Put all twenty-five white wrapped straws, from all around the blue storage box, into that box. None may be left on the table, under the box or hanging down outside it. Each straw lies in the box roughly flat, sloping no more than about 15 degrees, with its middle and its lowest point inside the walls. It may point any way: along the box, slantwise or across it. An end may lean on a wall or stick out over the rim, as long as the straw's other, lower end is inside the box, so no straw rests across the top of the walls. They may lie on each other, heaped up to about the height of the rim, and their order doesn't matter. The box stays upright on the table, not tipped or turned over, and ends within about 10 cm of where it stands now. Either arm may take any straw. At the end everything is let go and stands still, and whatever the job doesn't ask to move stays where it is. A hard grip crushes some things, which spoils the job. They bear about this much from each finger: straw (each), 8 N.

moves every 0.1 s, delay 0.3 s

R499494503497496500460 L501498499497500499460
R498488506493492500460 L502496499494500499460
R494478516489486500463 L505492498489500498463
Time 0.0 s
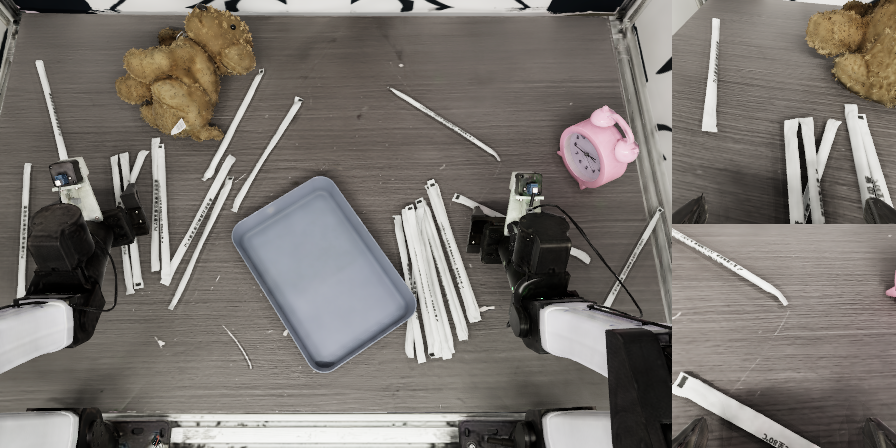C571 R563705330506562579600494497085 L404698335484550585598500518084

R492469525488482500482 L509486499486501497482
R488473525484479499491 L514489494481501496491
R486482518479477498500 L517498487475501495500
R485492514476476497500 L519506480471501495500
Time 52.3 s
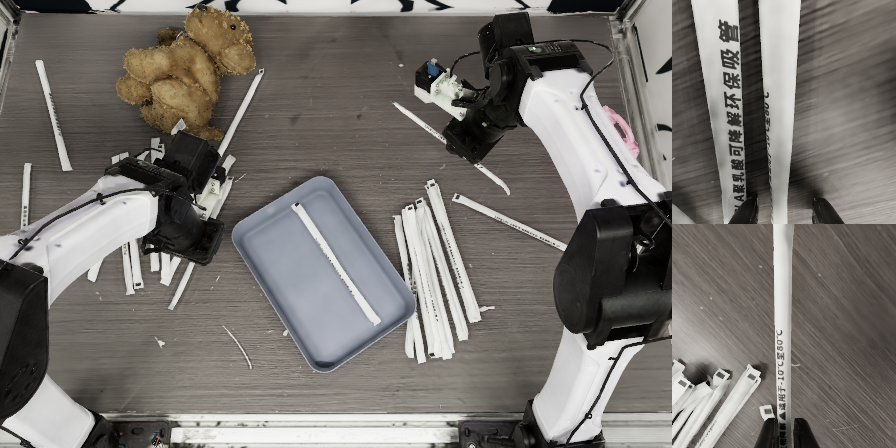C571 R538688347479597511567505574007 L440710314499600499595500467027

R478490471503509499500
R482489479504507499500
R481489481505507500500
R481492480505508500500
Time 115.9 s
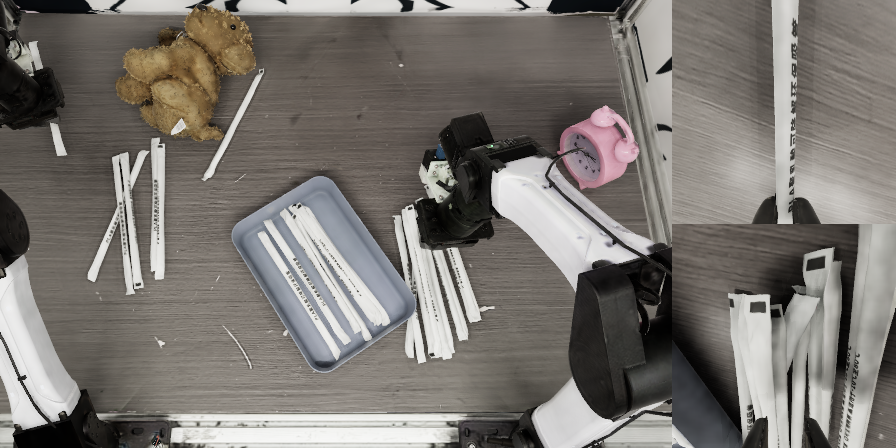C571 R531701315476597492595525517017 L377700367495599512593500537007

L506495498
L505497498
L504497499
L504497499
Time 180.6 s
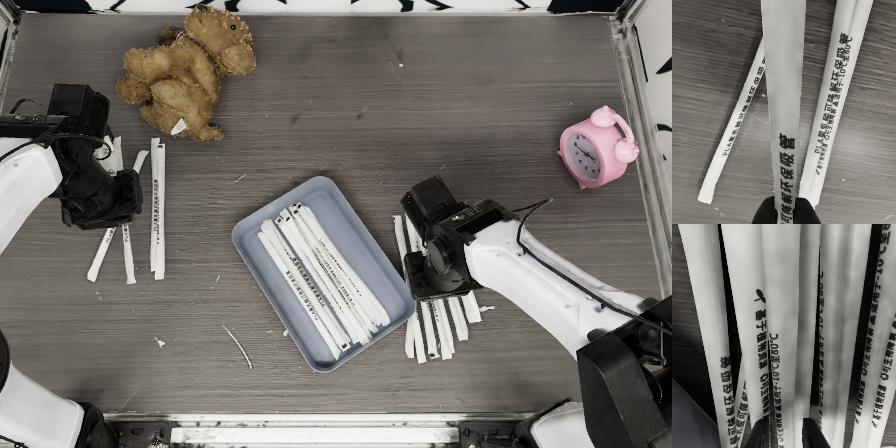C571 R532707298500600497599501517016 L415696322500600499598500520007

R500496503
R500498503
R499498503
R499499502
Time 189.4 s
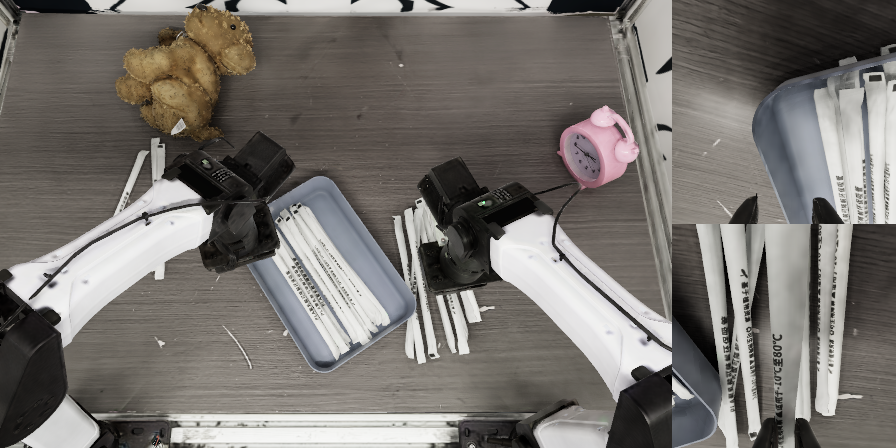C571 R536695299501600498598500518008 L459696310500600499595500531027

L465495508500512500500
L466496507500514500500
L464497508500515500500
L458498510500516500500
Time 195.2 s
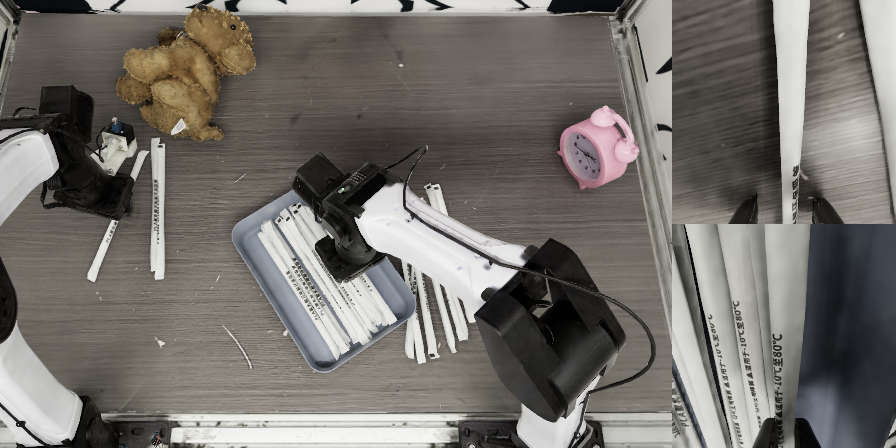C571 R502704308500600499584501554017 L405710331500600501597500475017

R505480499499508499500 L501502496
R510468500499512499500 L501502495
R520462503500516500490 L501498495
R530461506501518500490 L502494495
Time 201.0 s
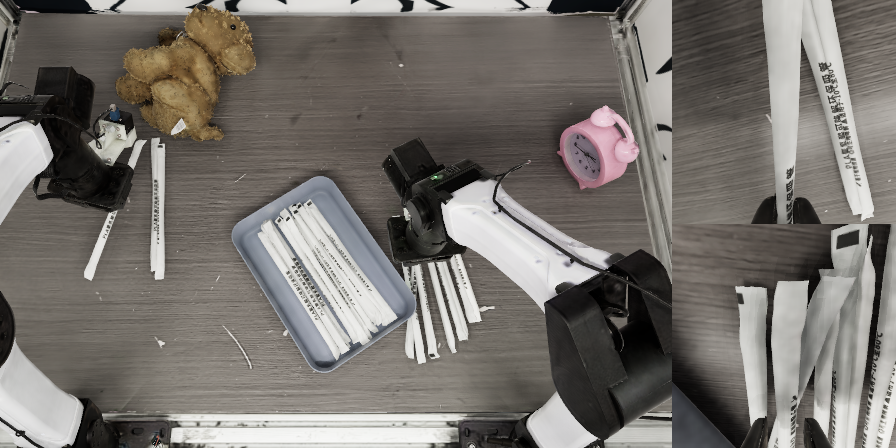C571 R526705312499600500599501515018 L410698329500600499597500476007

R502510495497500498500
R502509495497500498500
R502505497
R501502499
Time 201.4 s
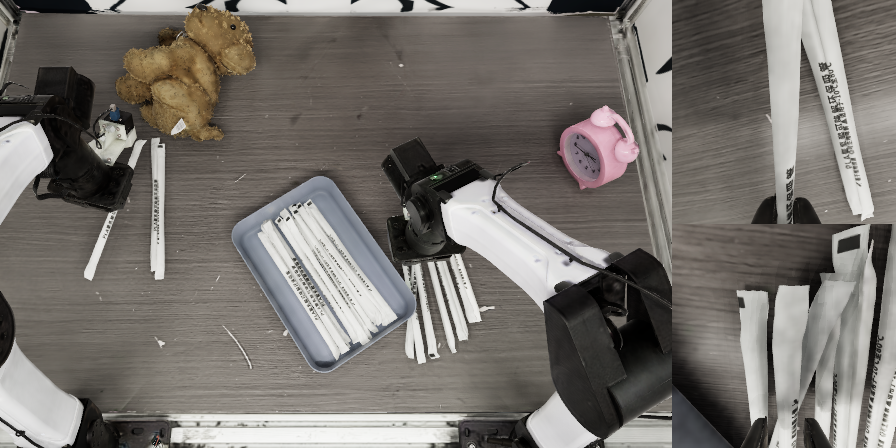C571 R526706312499600500599501515018 L410698329500600499597500476007

hold
hold
R501499499 L506493497500498500500
R501498500 L511486495500495500500
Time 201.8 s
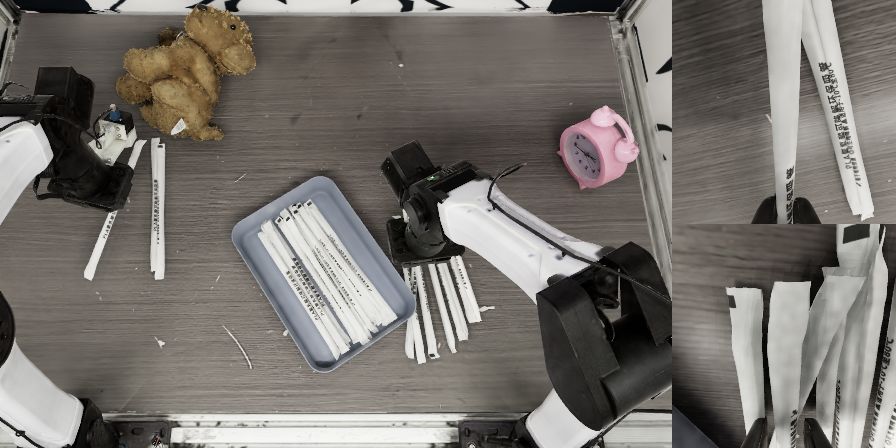C571 R527708311500600498599500514018 L410698329500600499597500476007

R501498500 L522478490500492500500
R501498500 L529470487500489500500
R500498499 L525469488501489500500
R500498499 L526466487502487500500
R500498500 L528468485502485500500
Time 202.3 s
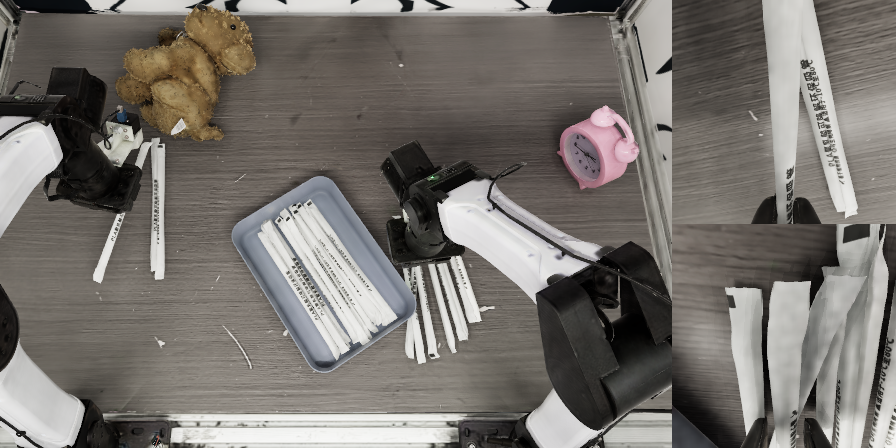C571 R527708311500600498599500514018 L414697328500600497598499479007

R501498501 L533468482501484500500
R500498501 L525473486502488500500
R499498502501500501491 L525474485502487500500
R499498502501500501491 L527475483501485500500
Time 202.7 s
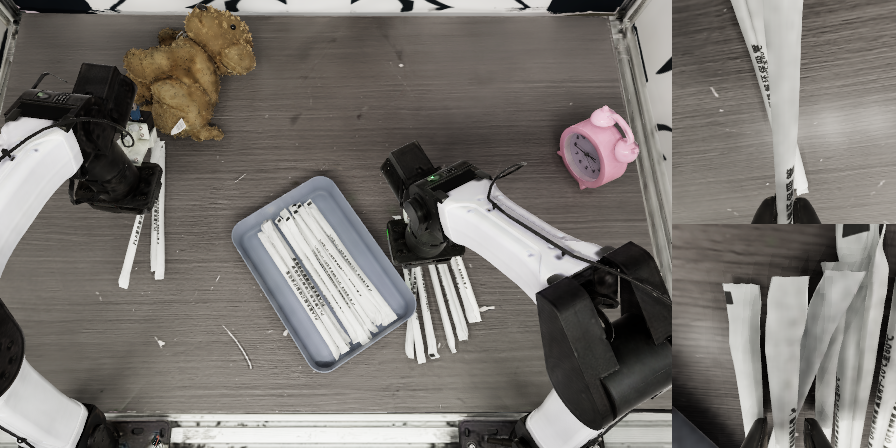C571 R527708311500600498599500514018 L424690324500600497599500489007

R499498502 L533473482501484500500
R499498502 L525476486502487500500
R499498502 L524477485502486500500
R499498502 L526478483502485500500
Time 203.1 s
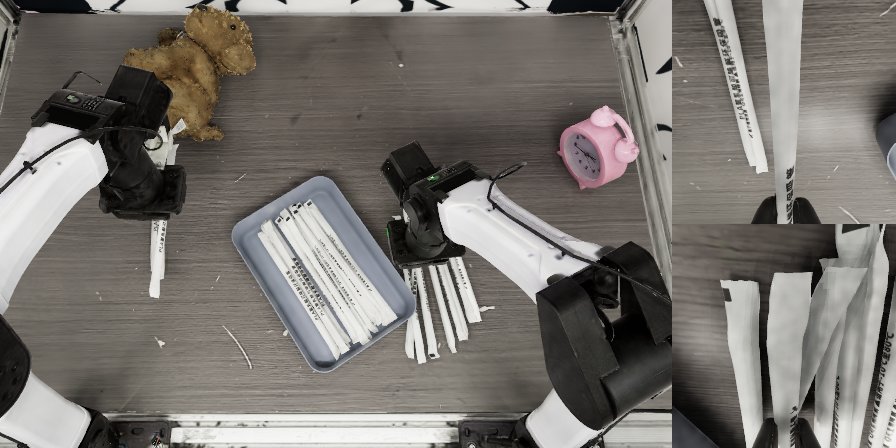C571 R527708311501600497599500514008 L434686320499600497600501499007

R498498501 L532477481502484500500
R498498501 L525480485502487499500
R499498502 L524483485502486499500
R499498502 L526485484501485500500
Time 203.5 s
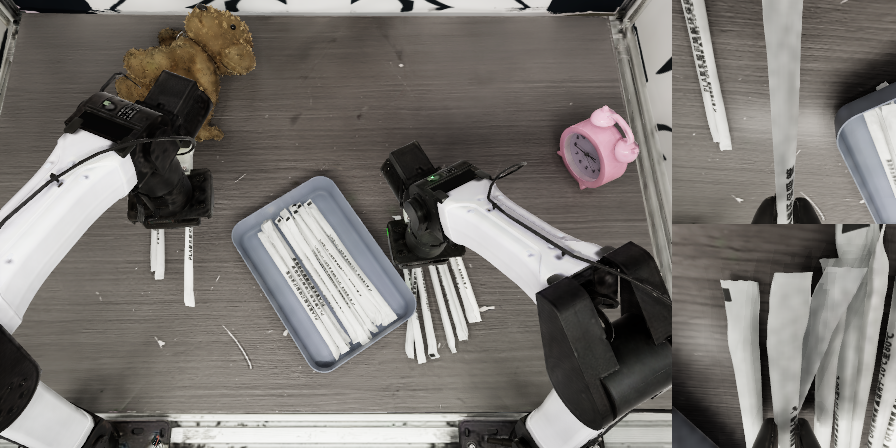C571 R527708311501600497599500514008 L445682316499600497600501510007

R499498501 L534486481501484500500
R498498501 L528488484501488500500
R500492502 L525498485500486500500
R501485502 L525505485499484501500
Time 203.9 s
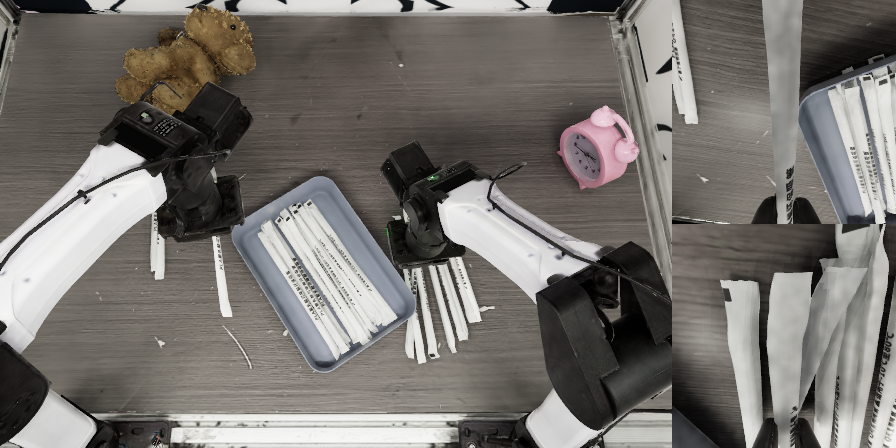C571 R527708311501600497599500514008 L455679312500600498598501520007

R503479501 L531509484499483501500
R504483499 L526507488499487501500
R508479497 L524512492501487500500
R512476496497499499500 L522519494501485499500
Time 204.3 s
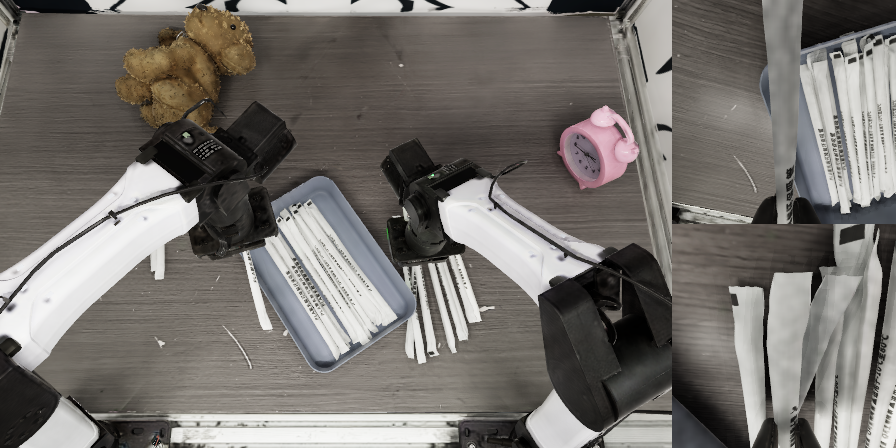C571 R526705312500600499599501514008 L467679305499600498595501532007

R515470496497499499500 L526526492501484499500
R512476496 L519523492500488500500
R508487493497499499500 L514529494500488500500
R505497491496498498500 L510533496500488500500
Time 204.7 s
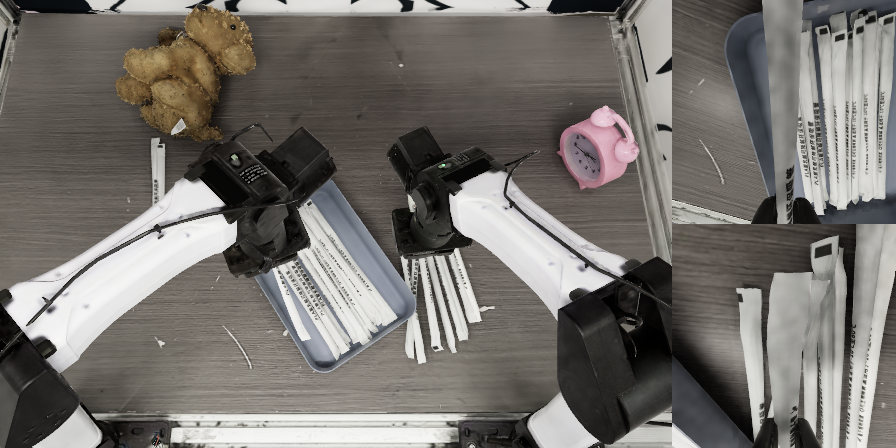C571 R528697314499600500599501513008 L475684302499600499590501543007

R504501492496499498500 L509536496500488500500
R503501494498499499500 L508538497500492500500
R502501496 L507537498501495499500
R501501496 L504528500501497499500
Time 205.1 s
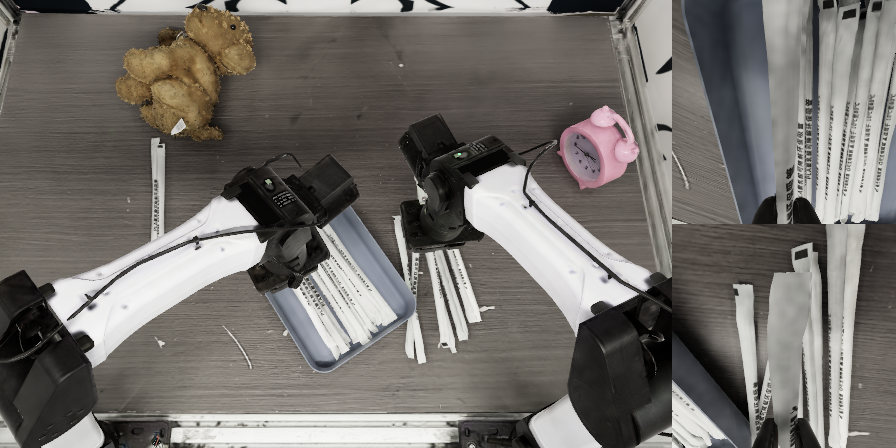C571 R530694313499600500599501514008 L479694300498600498585502552007

R501501497 L502520501
R501501497 L502511501501499499520
R501501498 L500507499500499499520
R501501498 L494491499500503499511
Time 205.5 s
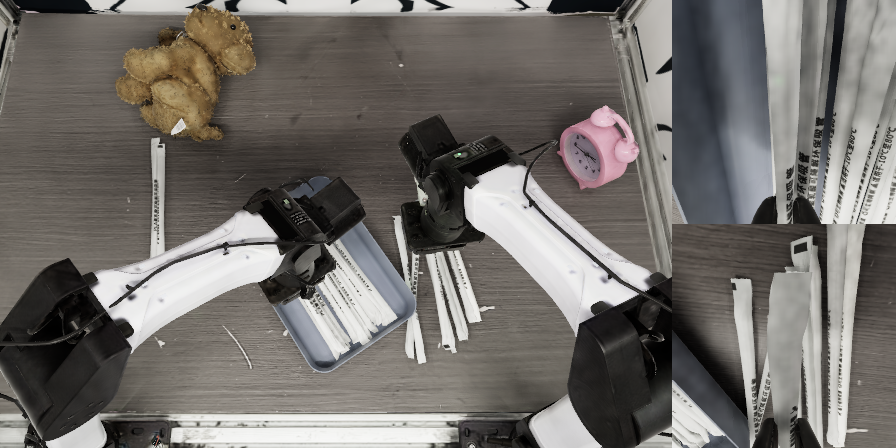C571 R530694312500600499599500514008 L481704299499600499583502555007

R501501498 L490477499501506498500
R501501498 L478469502501509497500
L467462504502511495500
L458463507502512495500
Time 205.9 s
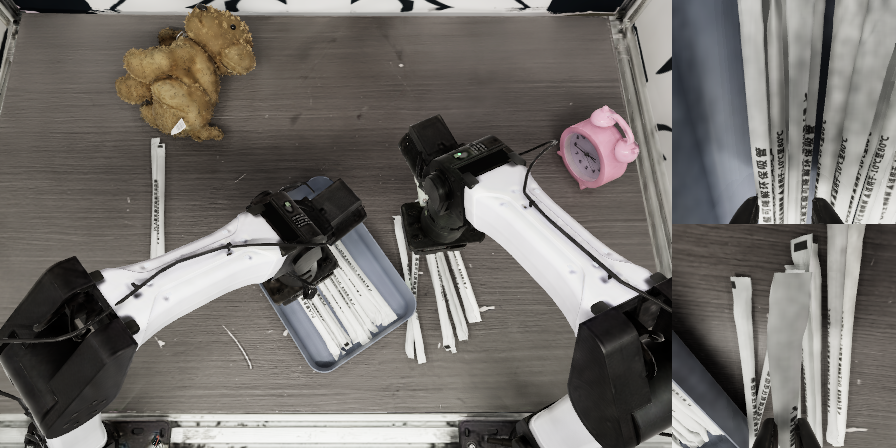C571 R530694312500600499599500514008 L481704300500600500584500554026

L465475503501510498500
L466485501500512498500
L462492501500513497500
L454492503500514496500
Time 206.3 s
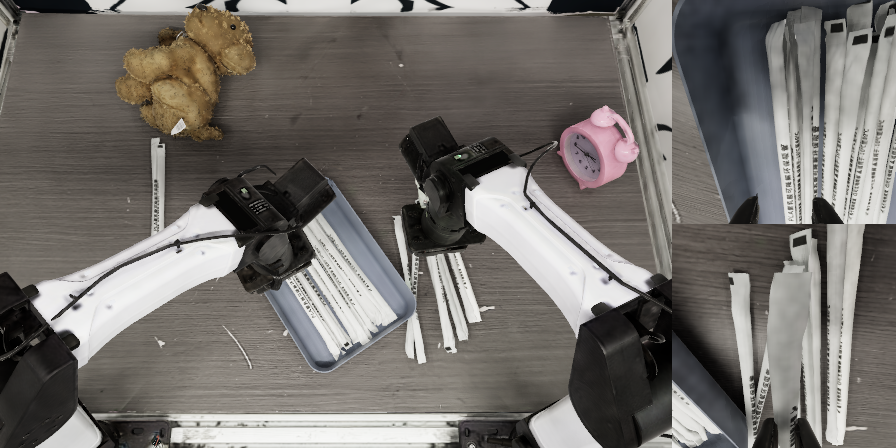C571 R530694312500600498599500514008 L474695304506600504587493549026

L464489507502511495500
L469490508504513494500
L468496507503515494500
L462499507503516493500
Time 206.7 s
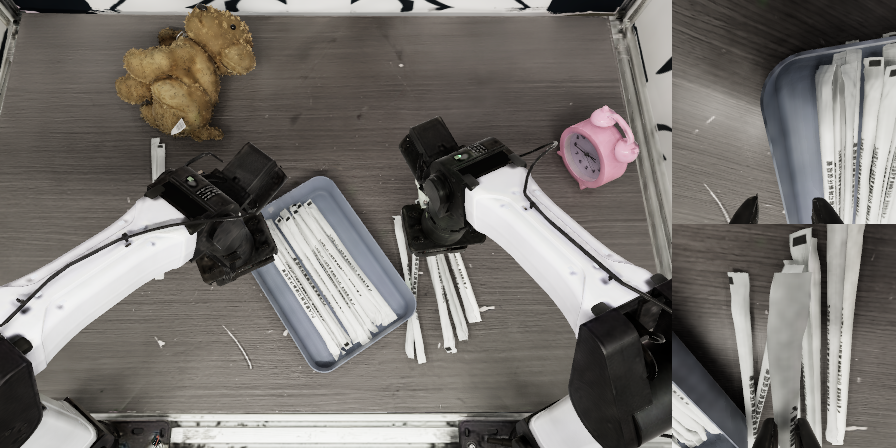C571 R530694312500600498599500514008 L461694305507600502590493542026

L469497508503512494500
L471498508504514493500
L470500508504515492500
L467503507504516492500
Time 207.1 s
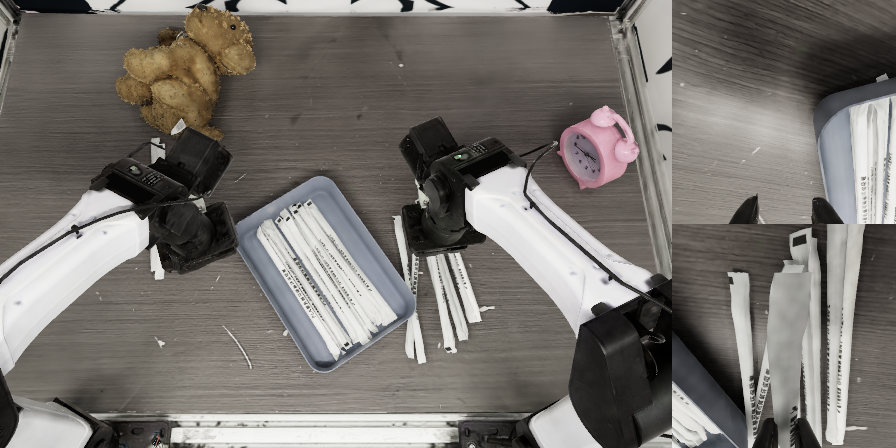C571 R530694312500600498599500514008 L449694309512599502593489534026

L471501507504513493500
L479502506504513494500
L485504504504512494500
L486507503503510495500
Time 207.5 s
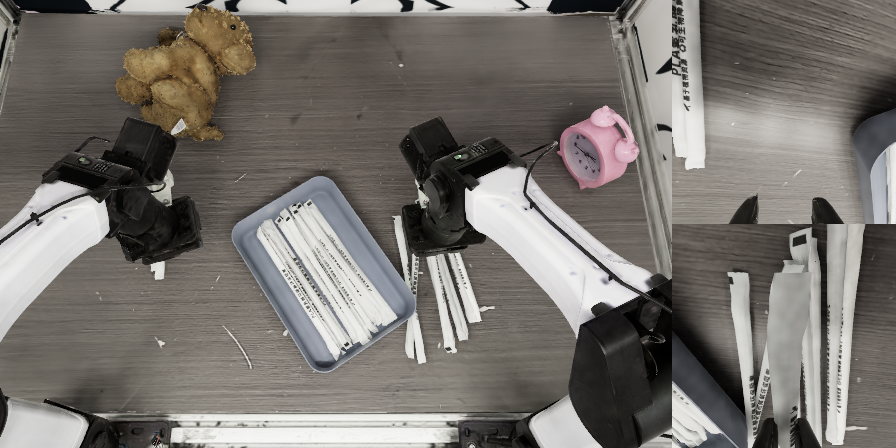C571 R530694312500600498599500514008 L438696312517599501595483526026

L486509502502508496500
L489508502501507496500
L492507501501506496500
L493506500501506497500
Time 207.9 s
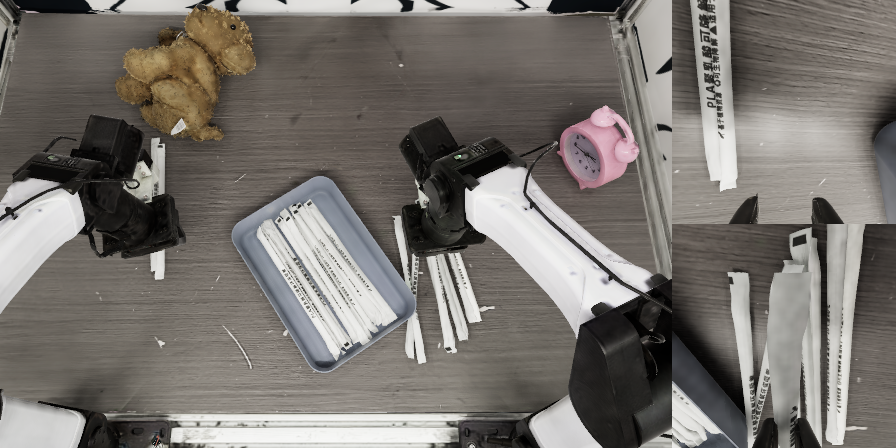C571 R530694312500600498599500514008 L432697314521598502596479518026

L494505499501505497500
L494506499500505497500
L493506499500504497500
L495505499500503497500
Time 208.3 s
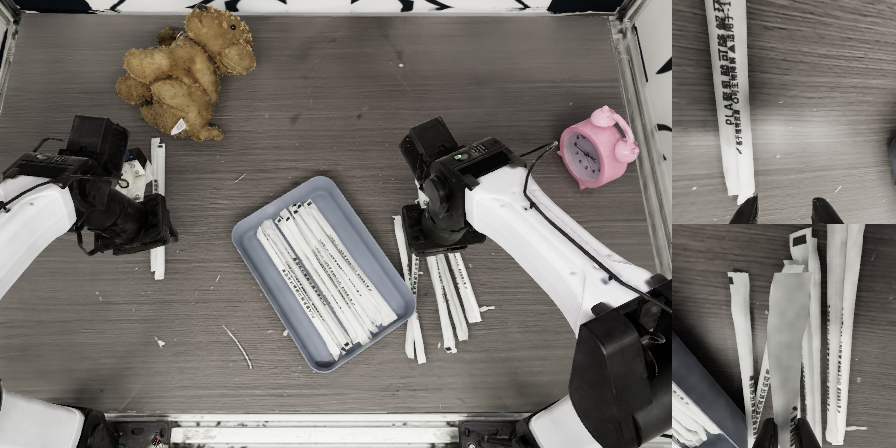C571 R530694312500600498599500514008 L429699315522597502596478514026

L498502499500503497500
L500501498500502497500
L500501497500502497500
L500501498
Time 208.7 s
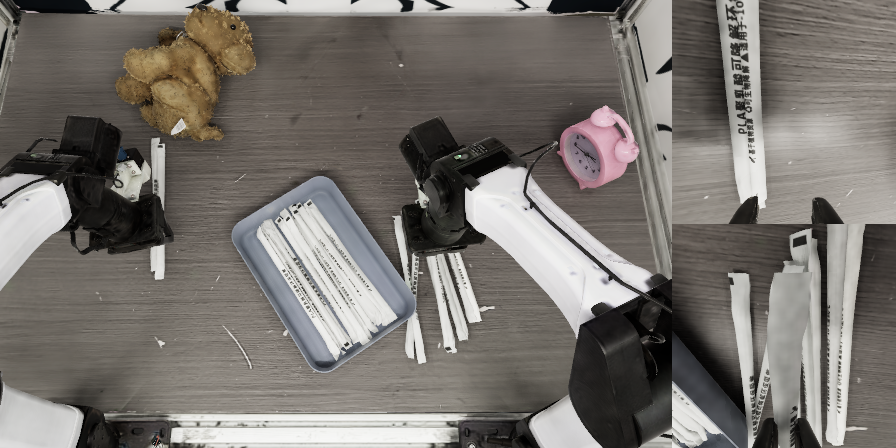C571 R530694312500600498599500514008 L427701316523597502597477512026

L500501497
L500500498
hold
hold
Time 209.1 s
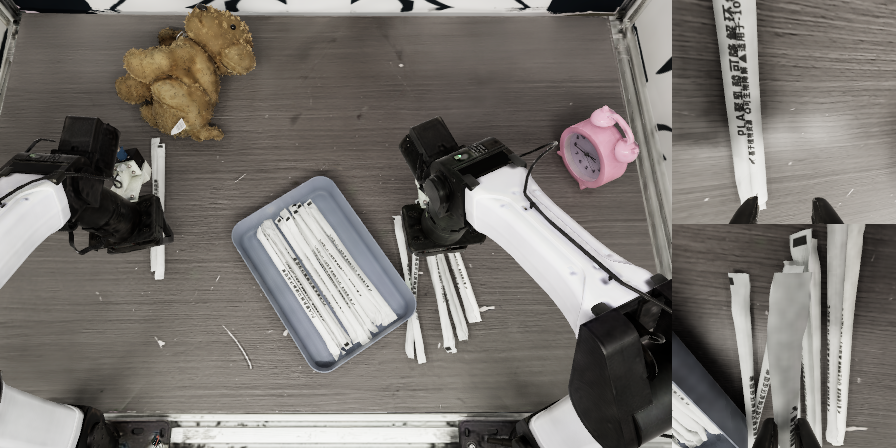C571 R530694312500600498599500514008 L427701315524597502596476511026

hold
hold
L500502499
L499505499
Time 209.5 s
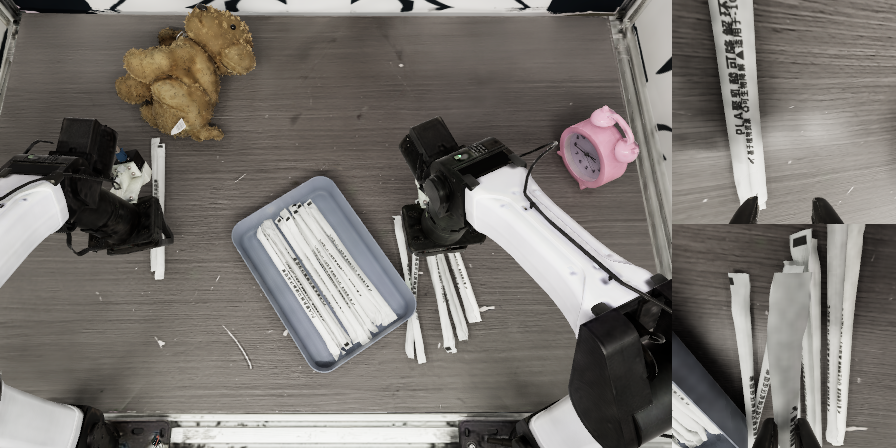C571 R530694312500600498599500514008 L427701315526597501596474510026

L499508500
L499509501
L499509502
L499511502
L499511502
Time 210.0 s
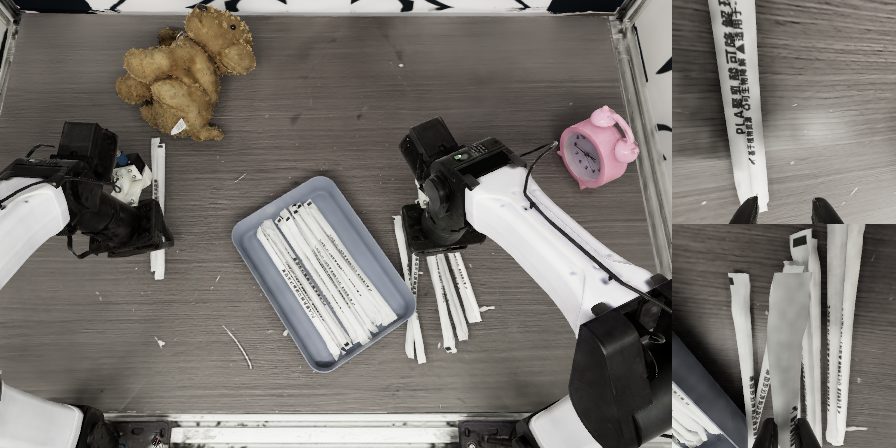C571 R530694312500600498599500514008 L427703314526597501596474510026

L500511501
L500511501
L500508502
L500507502
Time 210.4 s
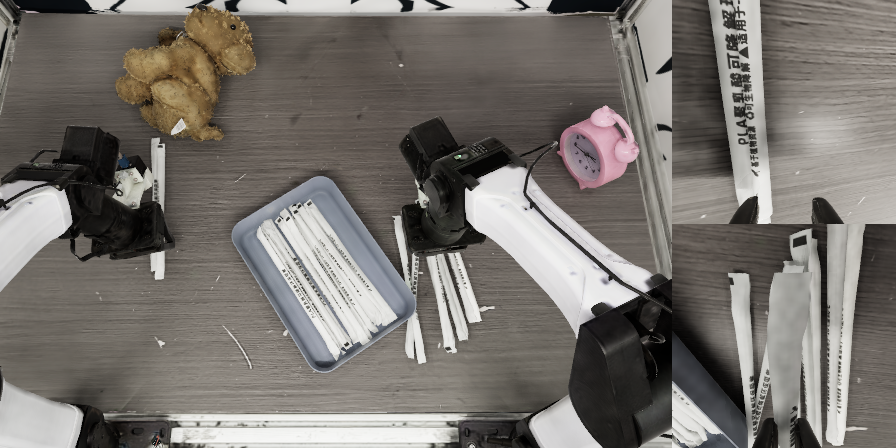C571 R530694312500600498599500514008 L427705314526597501596474510026

L500507502
L500507501
L500508500
L500508500
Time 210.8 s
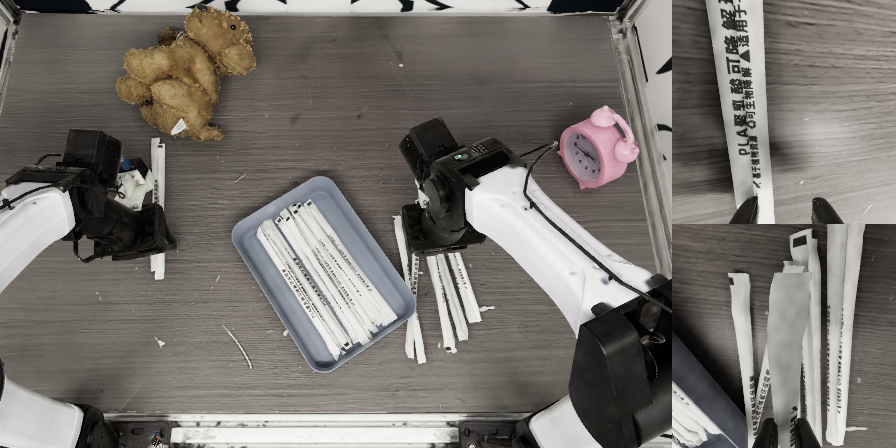C571 R530694312500600498599500514008 L427707315526597502596474510026

L500508500
L500508500
L500500500
hold
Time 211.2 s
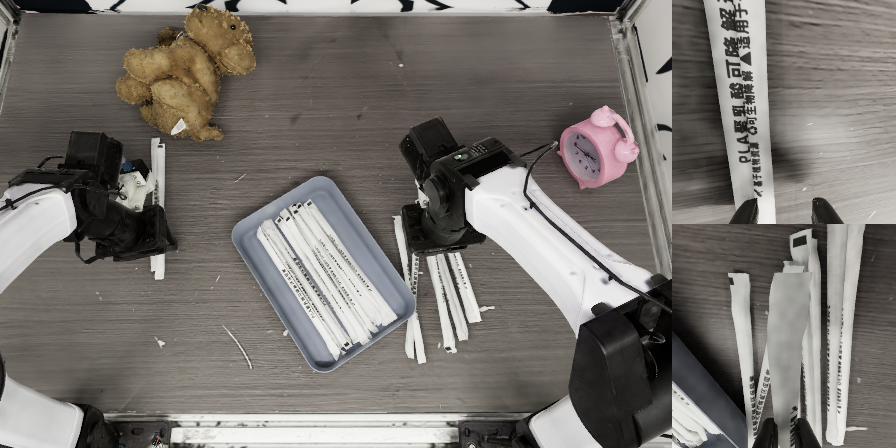C571 R530694312500600498599500514008 L427708315526597502596474510026

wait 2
L502501500
L503501501
L506502501
L508502501
L511502502
L514502503
L517502503
L517502504
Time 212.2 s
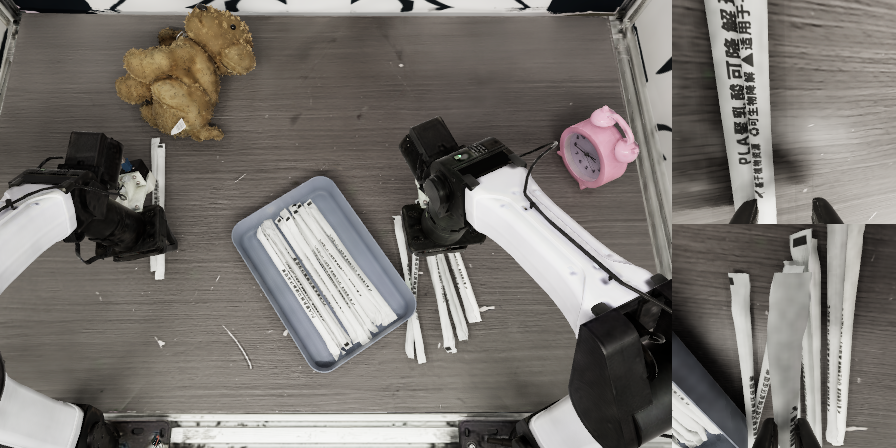C571 R530694312500600498599500514008 L427708315526597502596474510026

L518503504
L518502504
L515501504
L513501504
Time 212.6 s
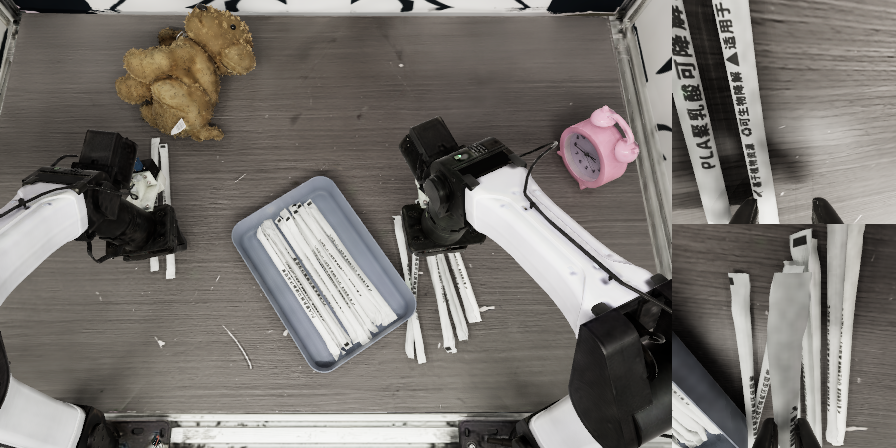C571 R530694312500600498599500514008 L432708315526597502596474509026

L509501504
L506501504
L505494503
L504486504
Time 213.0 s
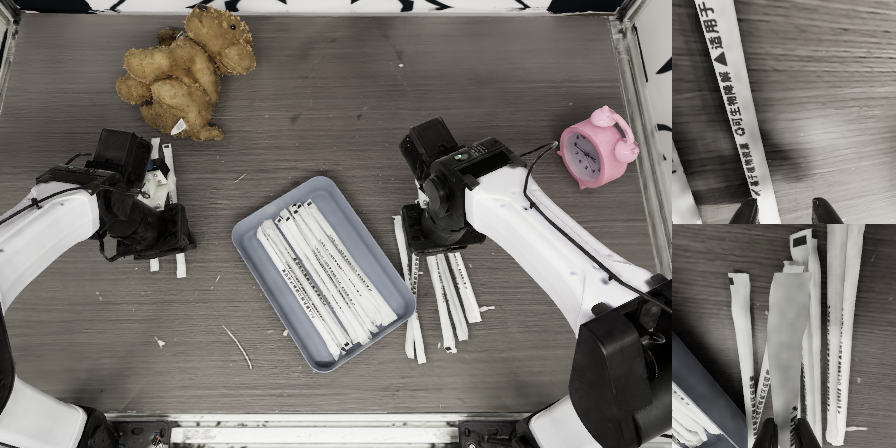C571 R530694312500600498599500514008 L435708315526597501596474509026

L498478503501499508500
L492474502500499515500
L485471500499499522500
L479470498499498526500
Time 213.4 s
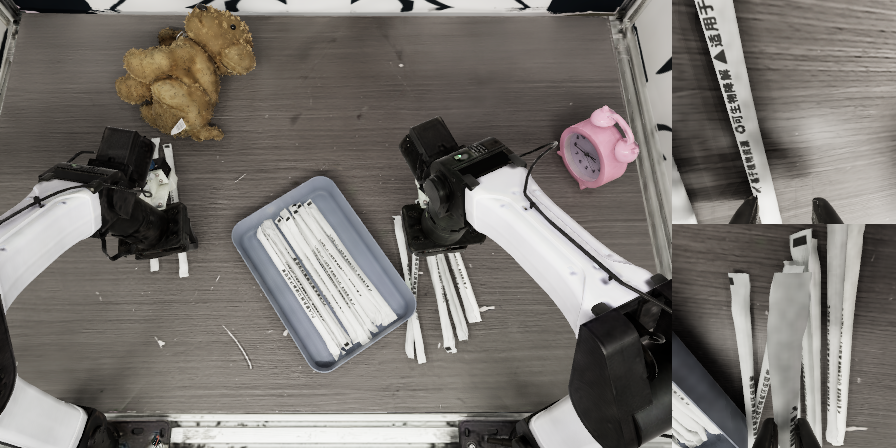C571 R530694312500600498599500514008 L435707315525597500596475510026

L481478497499498521500
L485488495499498514500
L489494496500497509500
L493495499501498506500
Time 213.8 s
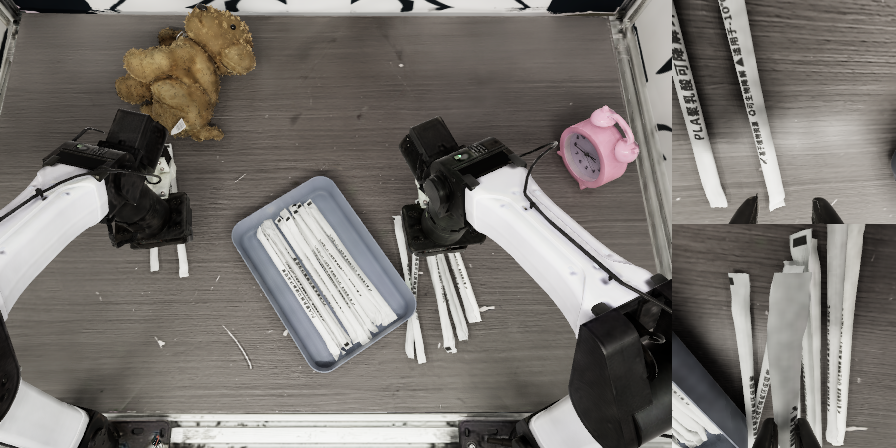C571 R530694312500600498599500514008 L434701316510599499599490508026

L500500500500500500500
L500500500
hold
hold
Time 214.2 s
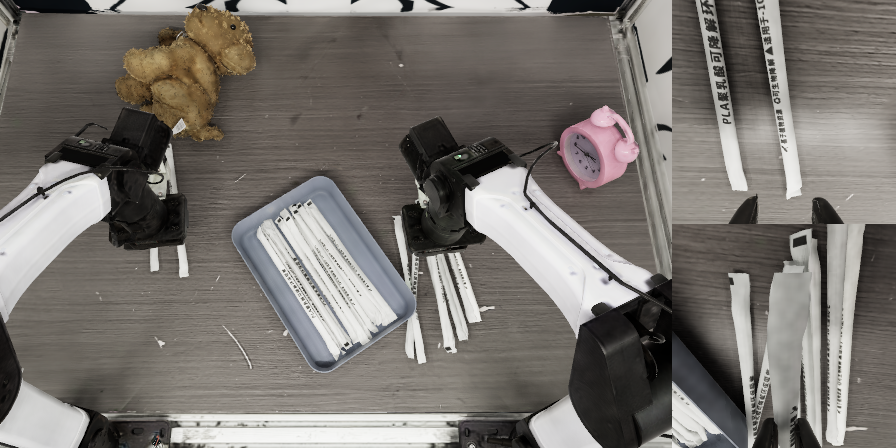C571 R530694312500600498599500514008 L431700315503600497600497509026

hold
hold
hold
hold
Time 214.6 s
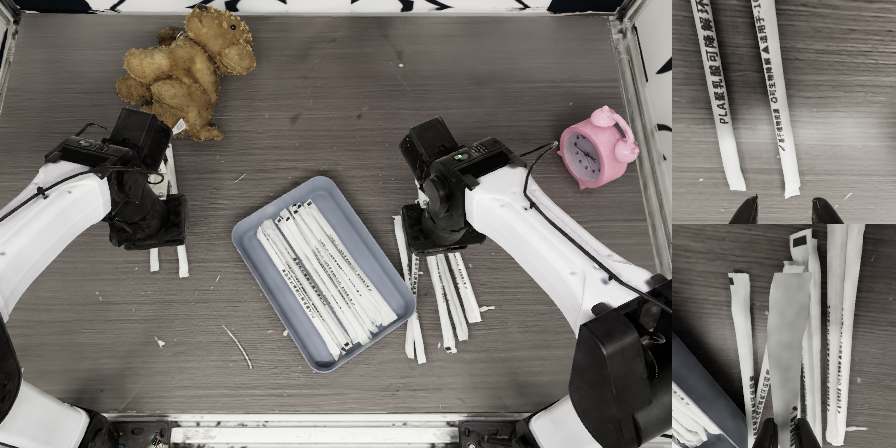C571 R530694312500600498599500514008 L432700315504600497600496509026

R490490501499496500500 L494501504501499502500
R480479501500493500500 L489502508
R469474503500490500500 L485504512501499503500
R460476502499487499500 L481505515501499503500
R460484498496487497500 L480505518501499504500
R473494496495491496500 L485503517502500503500
R473499495495491496500 L485507518503500503500
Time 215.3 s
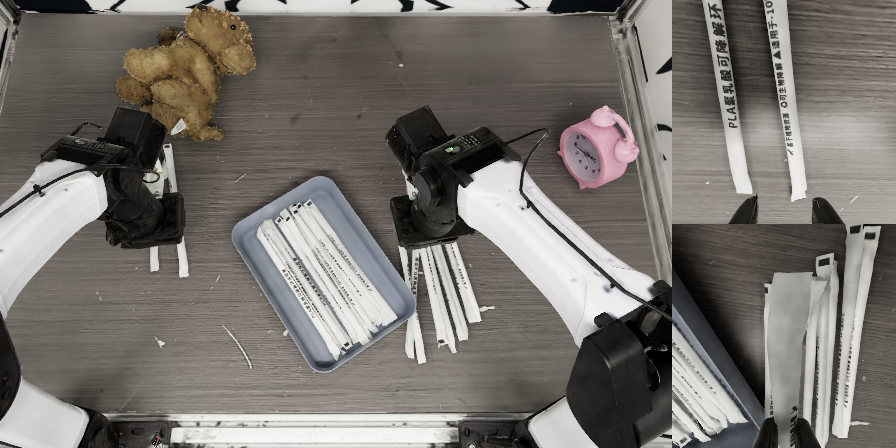C571 R522685314497600503597502522008 L429701316504600496599497510026

R470501496495491496500 L484512517503500503500
R461501500496489497500 L481516519503499504500
R468503499497491497500 L484514516502499504500
R471512498497490497500 L490509512502499503500
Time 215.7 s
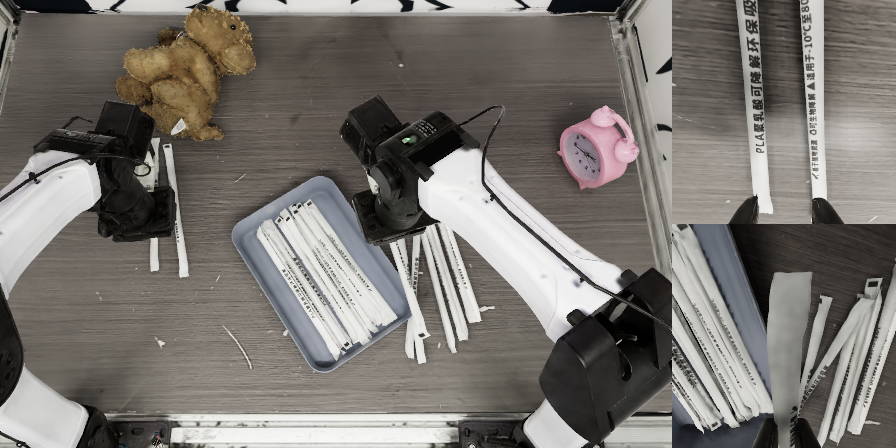C571 R512682314498600501595502531008 L425703319502600497599498510026

R471520498497490497500 L495505509502500502500
R464526501497488497500 L496503508503500502500
R470523501497490497500 L496503506
R476530502498490498500 L496505505
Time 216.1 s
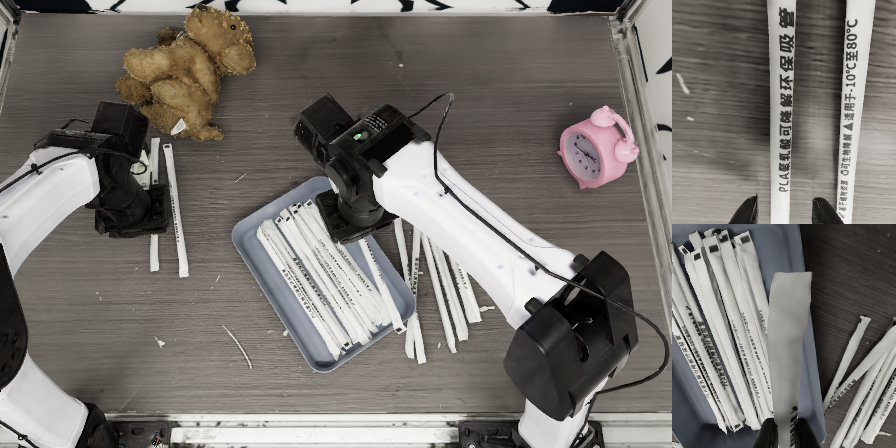C571 R501682314498600501592501540008 L422707322501600497599500511026

R482536502499490499500 L496507503
R482541503500490499500 L496508501
R485548501499492499500 L496510500
R488551500499495499500 L495512499
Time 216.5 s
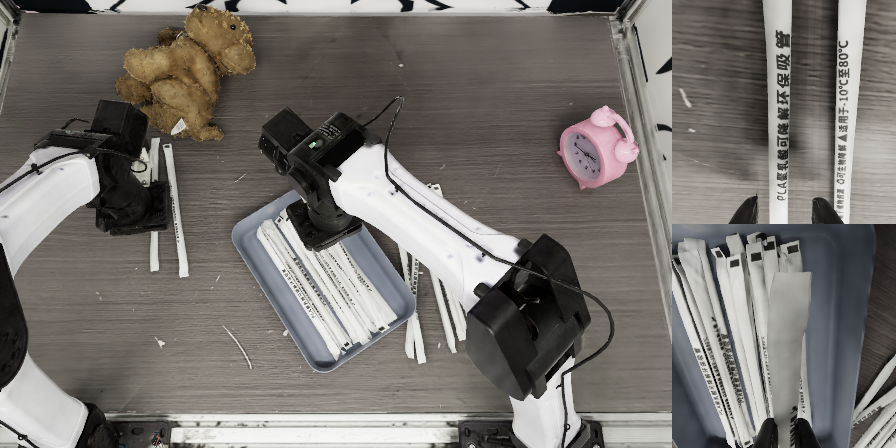C571 R493689314500600499587501550008 L422707324501600500599499511026

R492542501499497499500 L496511500
R493531502 L496509500
R493521502500498500520 L496506501
R495518500500498499520 L496505500
